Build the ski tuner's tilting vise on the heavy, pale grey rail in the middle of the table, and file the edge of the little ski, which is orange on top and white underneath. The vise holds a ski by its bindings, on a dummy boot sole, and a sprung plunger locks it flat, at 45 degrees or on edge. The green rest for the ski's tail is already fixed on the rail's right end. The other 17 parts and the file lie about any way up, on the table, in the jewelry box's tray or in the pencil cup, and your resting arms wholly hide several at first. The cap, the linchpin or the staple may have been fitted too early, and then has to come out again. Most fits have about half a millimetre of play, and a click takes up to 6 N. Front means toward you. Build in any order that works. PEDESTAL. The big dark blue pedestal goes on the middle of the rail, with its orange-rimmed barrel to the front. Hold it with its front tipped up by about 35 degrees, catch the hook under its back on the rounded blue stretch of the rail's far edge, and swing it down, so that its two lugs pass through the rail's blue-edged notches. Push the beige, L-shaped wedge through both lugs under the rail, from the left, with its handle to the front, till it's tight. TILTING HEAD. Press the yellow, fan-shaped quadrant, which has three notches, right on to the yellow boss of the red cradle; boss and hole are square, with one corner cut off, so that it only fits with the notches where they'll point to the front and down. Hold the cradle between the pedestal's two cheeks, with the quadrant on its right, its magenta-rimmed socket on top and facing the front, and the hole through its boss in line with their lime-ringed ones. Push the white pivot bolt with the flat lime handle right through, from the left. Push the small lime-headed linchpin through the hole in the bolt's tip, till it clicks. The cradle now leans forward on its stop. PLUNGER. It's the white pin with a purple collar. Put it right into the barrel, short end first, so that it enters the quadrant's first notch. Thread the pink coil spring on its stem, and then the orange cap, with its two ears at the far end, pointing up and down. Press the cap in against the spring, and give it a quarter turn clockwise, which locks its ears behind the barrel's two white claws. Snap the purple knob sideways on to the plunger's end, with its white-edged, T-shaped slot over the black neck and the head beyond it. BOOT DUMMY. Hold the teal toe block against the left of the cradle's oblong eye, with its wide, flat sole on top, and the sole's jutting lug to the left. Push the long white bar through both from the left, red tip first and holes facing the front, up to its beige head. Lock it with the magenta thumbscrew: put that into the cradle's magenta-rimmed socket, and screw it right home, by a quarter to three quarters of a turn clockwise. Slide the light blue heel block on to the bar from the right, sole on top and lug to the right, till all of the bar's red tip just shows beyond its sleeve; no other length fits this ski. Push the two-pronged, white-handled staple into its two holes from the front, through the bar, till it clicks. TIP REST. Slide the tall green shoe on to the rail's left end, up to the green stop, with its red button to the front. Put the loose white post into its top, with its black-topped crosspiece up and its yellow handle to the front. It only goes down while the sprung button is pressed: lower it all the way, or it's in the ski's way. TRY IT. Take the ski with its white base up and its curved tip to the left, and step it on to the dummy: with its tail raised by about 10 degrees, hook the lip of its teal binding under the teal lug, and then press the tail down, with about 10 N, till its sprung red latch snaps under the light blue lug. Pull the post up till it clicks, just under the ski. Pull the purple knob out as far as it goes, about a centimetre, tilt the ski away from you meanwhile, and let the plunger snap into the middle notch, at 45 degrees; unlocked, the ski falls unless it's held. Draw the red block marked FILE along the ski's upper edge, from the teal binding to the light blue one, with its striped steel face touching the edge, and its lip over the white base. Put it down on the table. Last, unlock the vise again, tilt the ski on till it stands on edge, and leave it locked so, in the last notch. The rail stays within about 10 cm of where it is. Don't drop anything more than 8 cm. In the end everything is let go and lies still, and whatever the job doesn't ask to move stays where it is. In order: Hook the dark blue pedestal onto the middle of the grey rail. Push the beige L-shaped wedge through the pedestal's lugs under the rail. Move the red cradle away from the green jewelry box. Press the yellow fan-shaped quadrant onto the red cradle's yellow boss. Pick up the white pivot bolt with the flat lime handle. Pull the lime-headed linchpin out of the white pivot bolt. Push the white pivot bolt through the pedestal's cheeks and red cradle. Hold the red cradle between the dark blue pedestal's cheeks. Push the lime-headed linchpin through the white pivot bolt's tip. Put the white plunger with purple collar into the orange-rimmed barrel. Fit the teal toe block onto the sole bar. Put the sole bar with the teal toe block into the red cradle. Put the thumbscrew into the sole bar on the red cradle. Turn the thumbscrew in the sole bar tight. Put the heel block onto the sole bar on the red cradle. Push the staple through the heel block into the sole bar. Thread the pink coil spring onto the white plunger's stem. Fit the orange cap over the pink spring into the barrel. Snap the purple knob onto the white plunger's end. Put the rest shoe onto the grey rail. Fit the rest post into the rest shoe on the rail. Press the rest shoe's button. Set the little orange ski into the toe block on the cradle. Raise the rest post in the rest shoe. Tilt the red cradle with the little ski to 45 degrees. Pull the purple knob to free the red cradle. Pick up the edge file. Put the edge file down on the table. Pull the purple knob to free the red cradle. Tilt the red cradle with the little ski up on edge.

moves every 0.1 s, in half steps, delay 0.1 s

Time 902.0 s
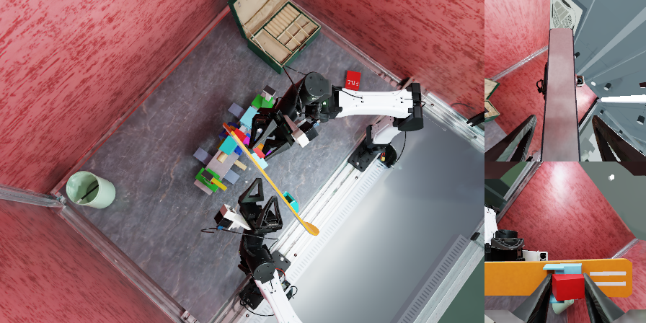C578 R506709299445482418449429549042 L512727283520440578538432438077

R503496499
R504496499
R504496501
R504496501
R502496501
R503496499
R503496499
R502496501
R503496499
R503496499
R503496499
R502496501
R503496499
R502496501 L500494515499498497500
R502496501 L500490527500496494500
R502496501 L498484533500494494500
L491474535501490496500
L488466530504488499500
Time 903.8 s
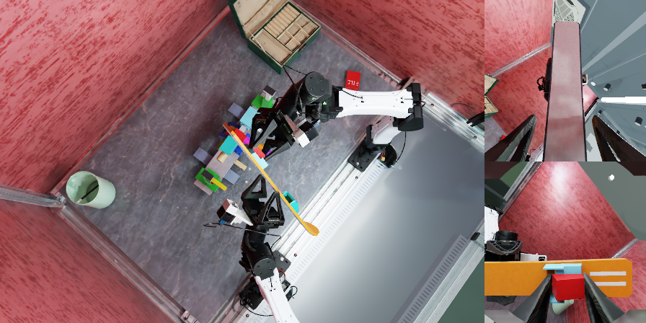C578 R506708299445482418450429549042 L513728287519442579535429439077

L492460525506490500500
L496462526506492500500
L494468517504492501500
L493474508504492501500
L493482502504494501500
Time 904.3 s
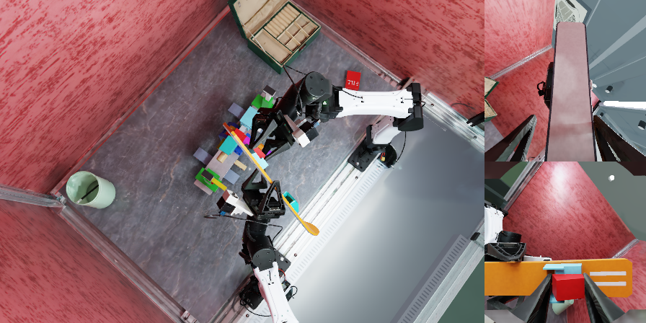C578 R506708299445482418449429549042 L513725292517442580535428440077

L494480498506494502500
L496480499506496502500
L496480499506496502500
L496484499504496501500
L498490499
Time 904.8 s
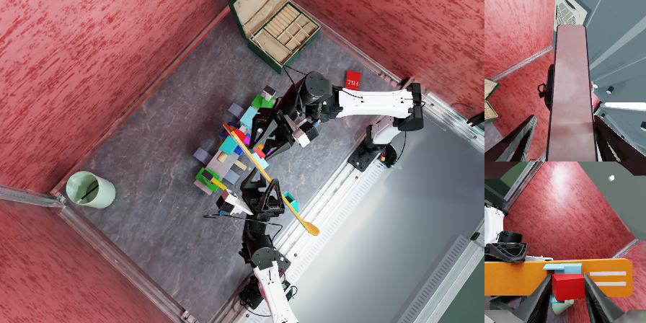C578 R506708299445482418449429549042 L513723292516441579537429440077

L497496501
hold
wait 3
L504498499502500501500
L509494497
L508494496
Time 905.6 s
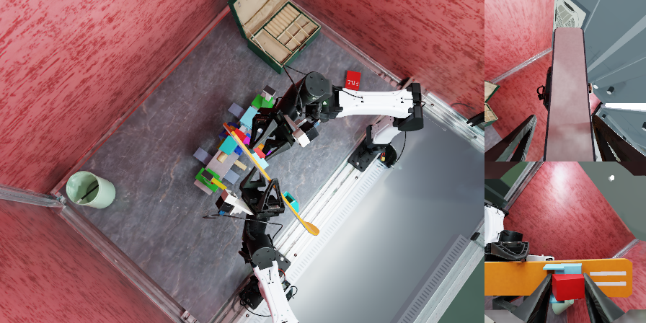C578 R506708299445482418449429549042 L513722292516441579537430439077

L504496495
L500496494
L502496494
L502496494
L502496494
L502496494
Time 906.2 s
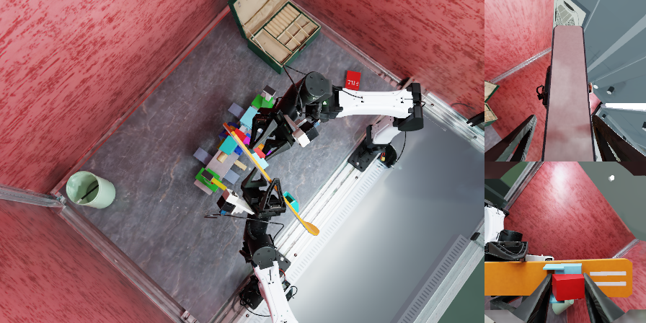C578 R506708299445482418449429549042 L513722292515440579537430439077

L501498496
hold
hold
hold
L500502500499498502460
L500502500500498500460
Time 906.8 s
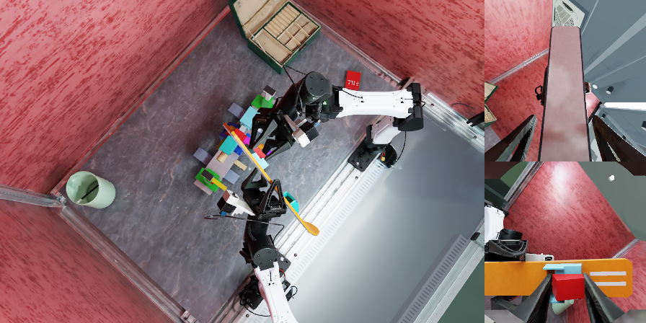C578 R506708299445482418449429549042 L513722291516440578538430439058

L500502500500498500460
L499502502500500500460
L499502502500500500460
L499502502500500500460
hold
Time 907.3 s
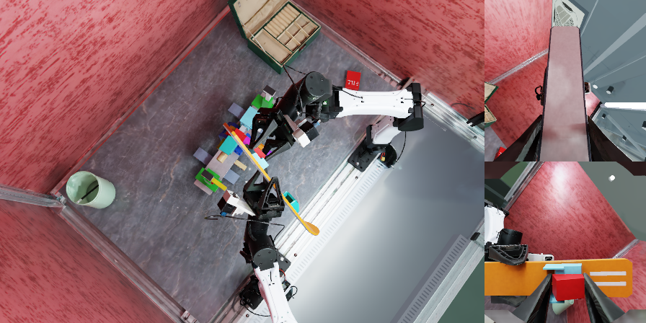C578 R507708299446482418449429549042 L513722291515440578538430439053

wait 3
R498502499500500500522
R495504496503502499522
R494504498503502499520
R494510498
R492516498
R492518498
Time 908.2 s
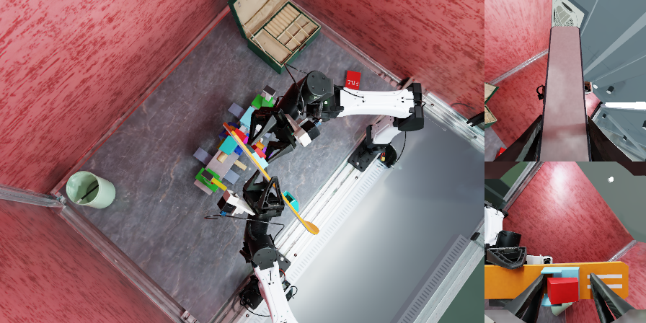C578 R507707299445482418450428549063 L513722292515440578538431439053

R492518498
R492518498
R492518498
R492516498
R492514498
R495512496
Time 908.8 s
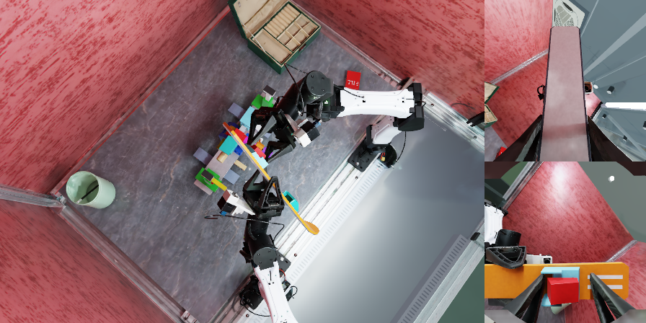C578 R507707299445483419451428549063 L513722292515440579538430440053

R495510496
R496508499
R496508499
R496508499
R496508499
R496508499
R496508501
R496506501
R496506501
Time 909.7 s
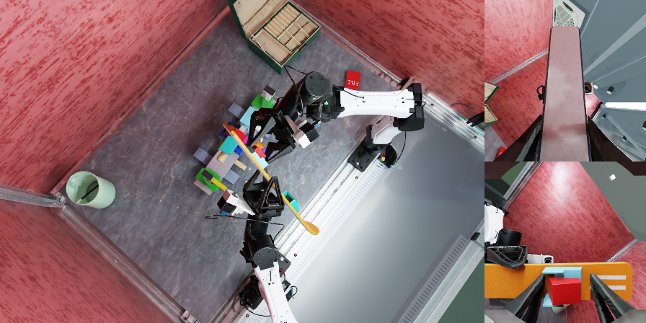C578 R506708298445483418450428549063 L513722292515440579538430439053

R497504501
R497504501
R497504501
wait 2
R512508527
R527514553500502500500 L501498498
R531510548
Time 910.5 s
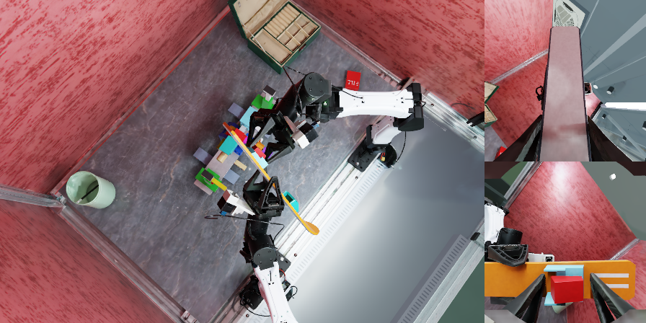C578 R506712301444485419448430549063 L513722292515440579538430439053

R543508548507508504500
R555512539516512509500
R550512529517510507500
R540530534522518505500 L496490511496500511490
R529550535525524502500 L493482523491502522490
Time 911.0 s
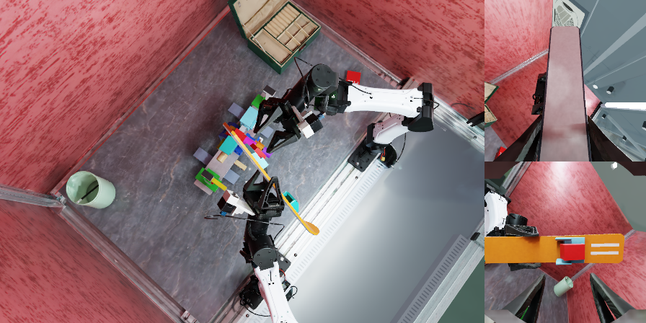C578 R512717309438488423453427549063 L514722292516440579538430439053

R523558533523524499500 L492478525490502524490
R521562538525528500500 L493472529491504529490
R520564542527532500500 L498476533488508532490
R517556539525528500500 L498482531488506530490
R519556540527530500500 L498484533486506531490
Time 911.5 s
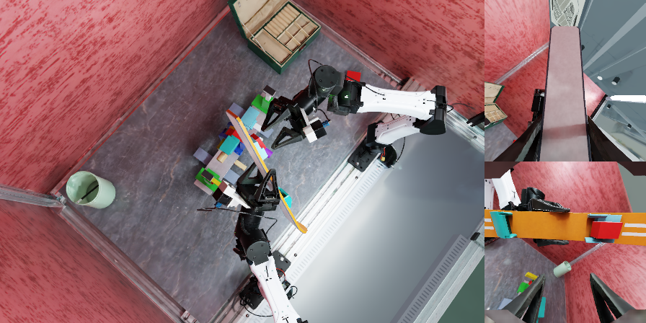C578 R516731315427501432457422545063 L511718297526448581547433442053

R517560543529532501500 L498488533485508533490
R519556540525528500500 L495488530488506530490
R518556542527530500500 L493494534486506529490
R519558544529532501500 L493498535485506533490
R519550540527528500500 L492494531487504527490
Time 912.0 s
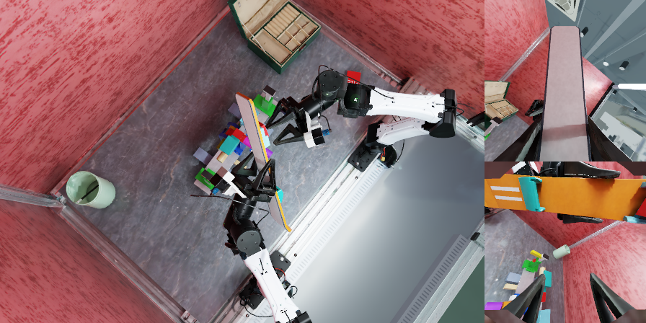C578 R518744321417512446462416540063 L511716302539460583556438445053

R519554540527530500500 L490498532486504529490
R518556542531530502500 L489504534485504533490
R518550535525526502500 L486504531487502527490
R519550538527528502500 L485512533486502529490
R519550540530530504500 L485518535486504531490
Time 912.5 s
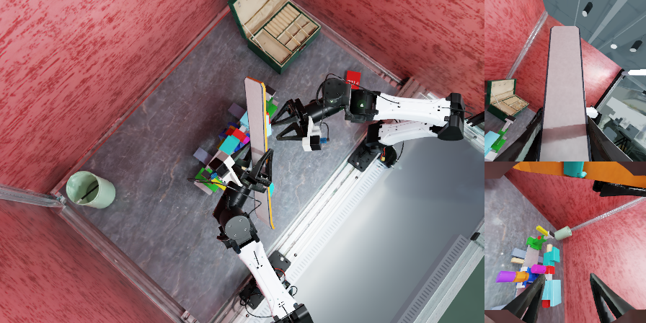C578 R522758328409522464466412533063 L509715307548474584564445446053

R517540533526524504500 L485514533487504527490
R516538537528526505500 L483520534486504529490
R514540540531528508500 L485530535486504531490
R514532534527524507500 L484526531487504527490
R516534537529526507500 L485536533486504529490
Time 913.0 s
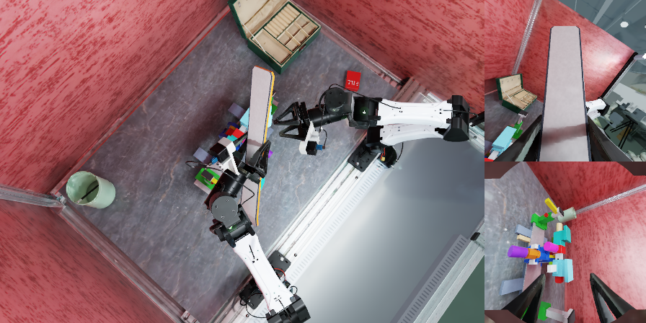C578 R526773334406531483466409525063 L508717313554489583571454447053

R514532542530530510500 L487544534486506531490
R514526536527524509500 L488538530487504527490
R507502525520518511500 L488550532486506531490
R499474516513510513500 L487560534483508534490
R496464507508504515500 L486572537483510539490
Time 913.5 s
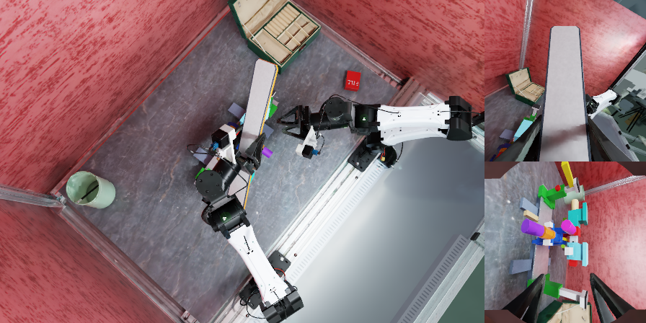C578 R528782339406534500467407518063 L504723319556505583578463449053

R499468504506500513500 L490588539481512540490
R500472500505500510500 L493602535478512541490
R500474500503498509500 L491604533478512543490
R500478500501500509500 L490604530480510542490
R498484499502498507500 L491602527482512543490
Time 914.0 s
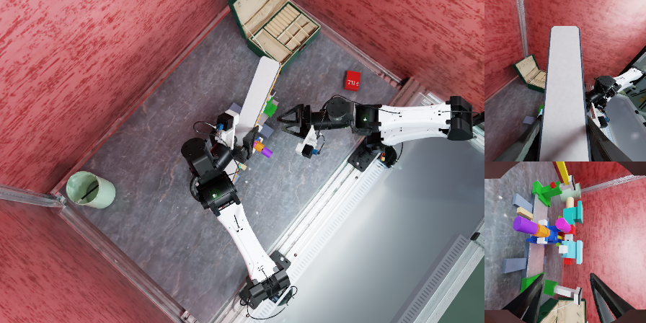C578 R528779340405530501471406516063 L501739328556528578583477449053

R498490499 L497578516486510531490
R499496497 L496574518488510530490
L494574519488510530490
L493562521491510527490
L493564521490510524490
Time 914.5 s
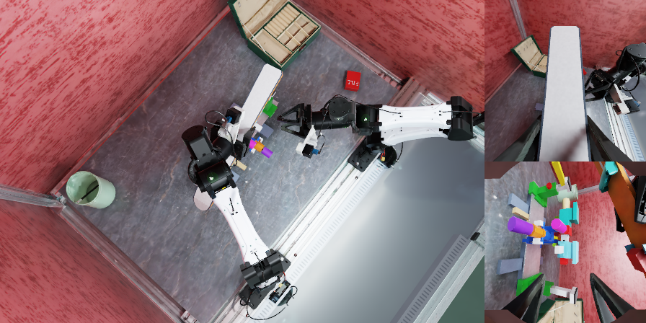C578 R528778340404528501472405515063 L500754333552546572584489447053

L494560517491510520490
L498552514494508519490
L498544514495508515490
L501534511496508511490
L501532511495508509490
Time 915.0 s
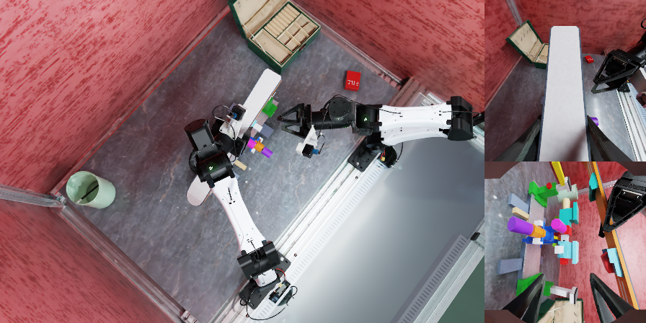C578 R528778340404528501472405515063 L498763335548555569583497445053

L501530509494506506490
L502526507494506504490
L503520505495506503490
L505520504497506501490
L505522504496506501490
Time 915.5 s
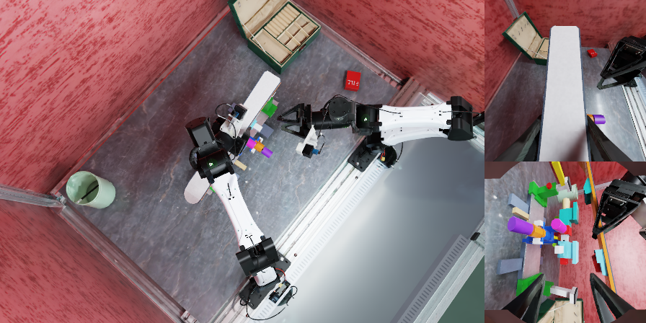C578 R528778340404528501472405515063 L497767336546558567583500444053

L507522504496506499490
L507522504496506499490
L506520502497504497490
L506518502497504497490
L506516502497504497490
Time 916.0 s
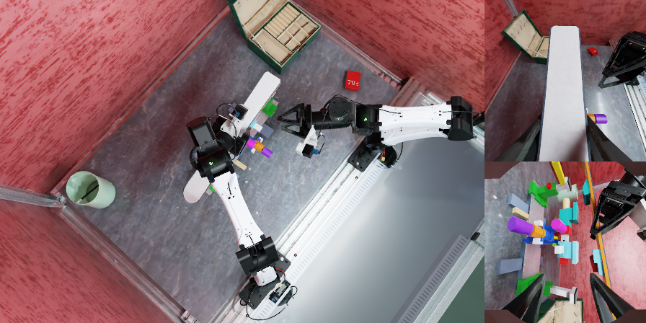C578 R528778340404528501472405515063 L497769337545559567583500443053

L508512502499504497490
L508512502499504496490
L506512502499504496490
L506508502
L506502502
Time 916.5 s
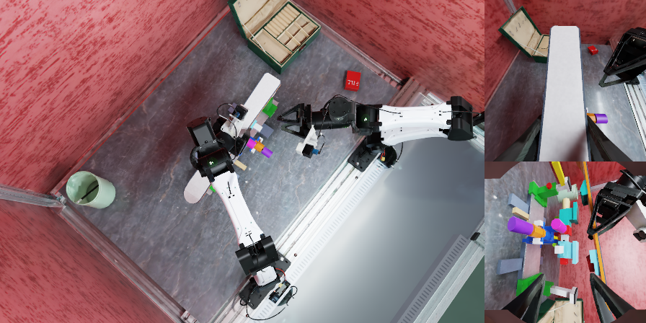C578 R528778340404528501472405515063 L498770337546560566582500443053

L506498502
L504496499
L504496499
hold
hold
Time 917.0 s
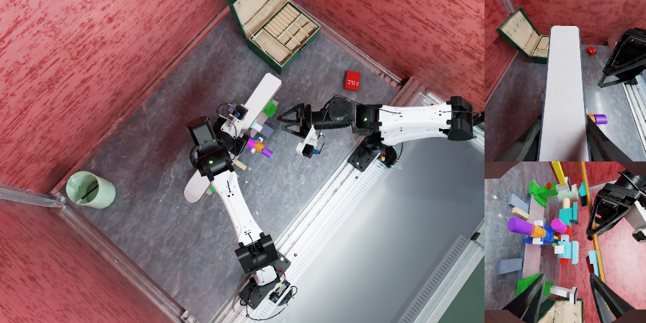C578 R528778340404528501472405515063 L498770337547559566582499442053

hold
hold
L499510502
L499520502502500501490
L501526503503500499490
L501520503
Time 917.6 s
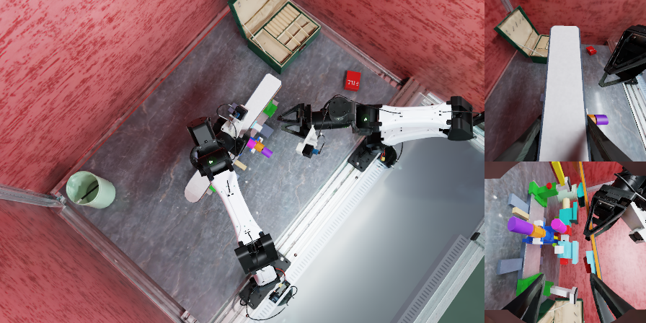C578 R528778340404528501472405515063 L498774337548559565581497442053

L501506504508498501490
L501498504508498501490
L501500503506498502490
L503504499
L503510499
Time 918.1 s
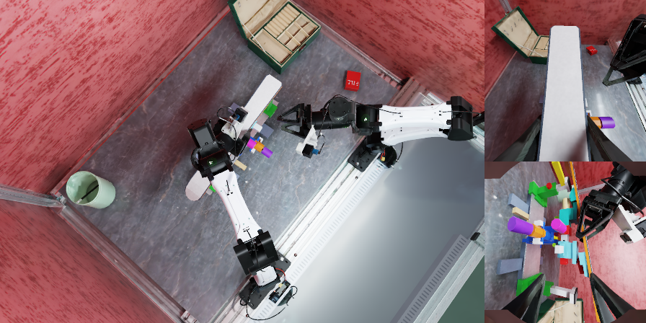C578 R528778340404528501472405515063 L499776338549556567581500441053

L503510497
L503510497
L503510497
L503510497
L503510497
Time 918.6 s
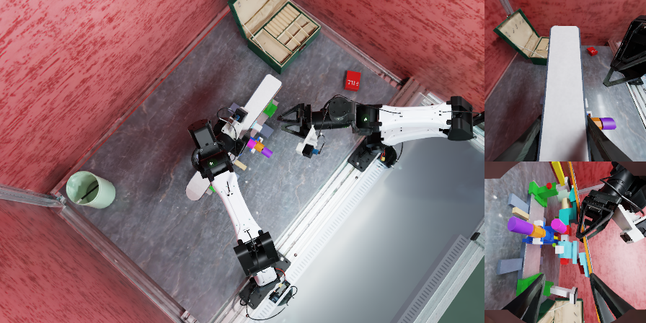C578 R528778340404528501472405515063 L499776338549555568581500441053

L503510497
L501510496
L501510496
L501510496
L501510496
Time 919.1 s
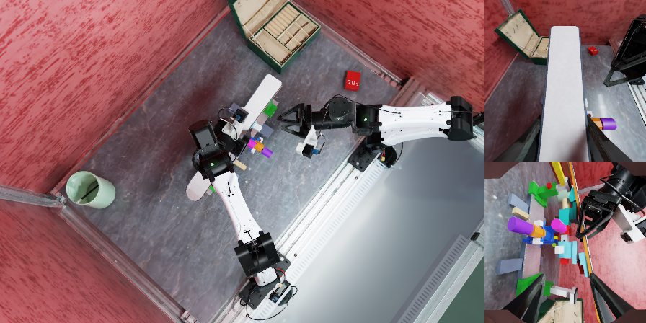C578 R528778340404528501472405515063 L499776338548556568581501442053

L501510496
L501510496
L502504501498496499490
L503496503500494500490
L504498506
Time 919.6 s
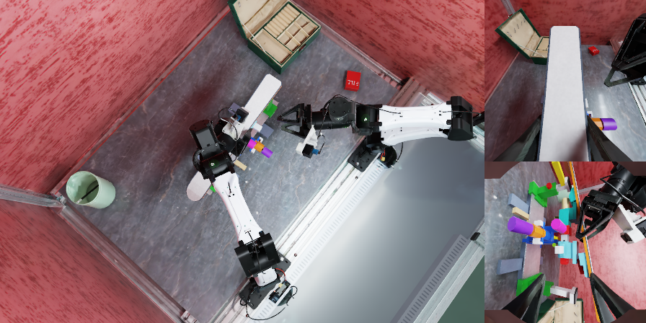C578 R528778340404528501472405515063 L499776338546556569582502443053

L506498508
L506498508
L504498508
L503498509
L503498511
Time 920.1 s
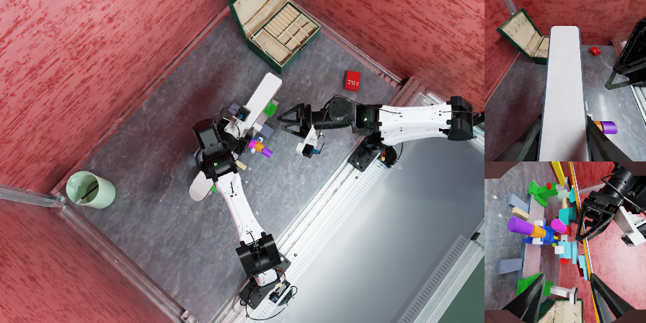C578 R528778340404528501472405515063 L500776339545556569583502444053

L506496513
L508494513
L510492516
L509492518
L508492515
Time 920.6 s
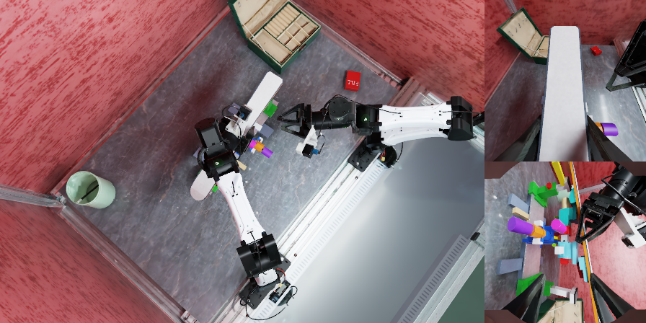C578 R528778340404528501472405515063 L501776340544557569583503445053

L504492514
L503488511
L503488511504502495490
L503488511504504495490
L503488511504504495490
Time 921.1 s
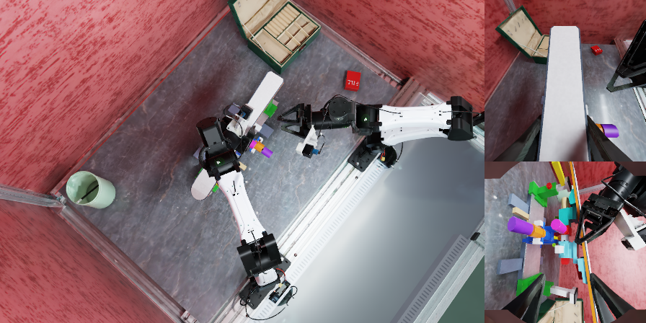C578 R528778340404528501472405515063 L501776341544558569583503445053

L503488509503504497490
L504488508503504497490
L504488508505504497490
L504488506505504497490
L504488506507504498490
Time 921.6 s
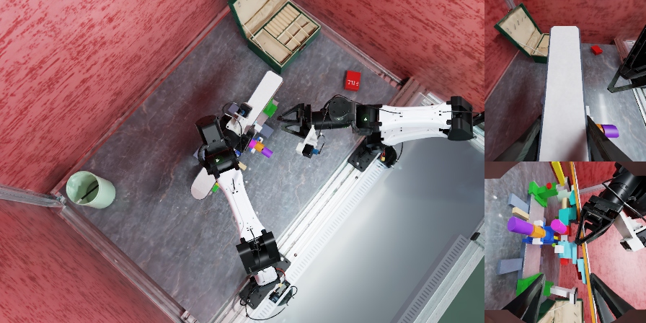C578 R528778340404528501472405515063 L501776341544559568584501445053

L504488506507504498490
L504496506501506498490
L505502504496508499490
L503508503493508502490
L504512501494506506490
L504512501496506507490
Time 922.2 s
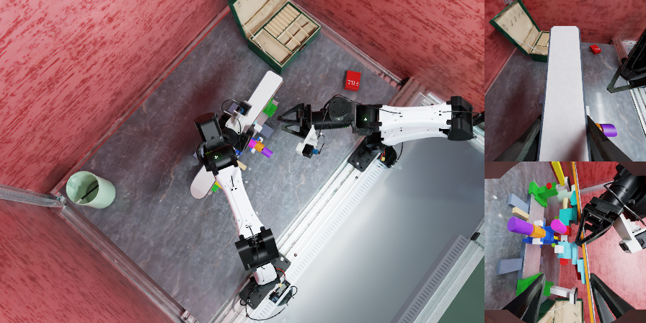C578 R528778340404528501472405515063 L501777342546561565583497444053

L502512501497506510490
L503514497495504509490
L502516494494504511490
L500520494492502512490
L497524495489502513490
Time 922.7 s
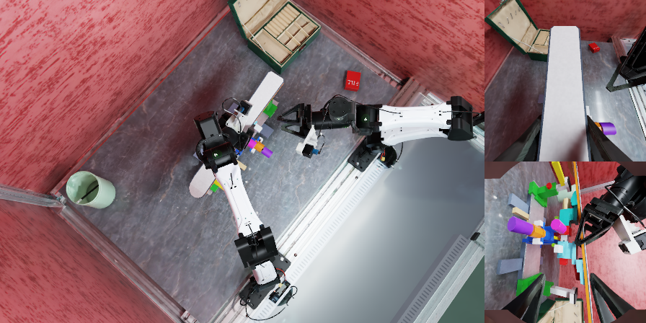C578 R528778340404528501472405515063 L501777342546562563582498443053

L496528492486500517490
L496530492484500518490
L487550483478498516490
L480564477472494514490
L475574473470492514490
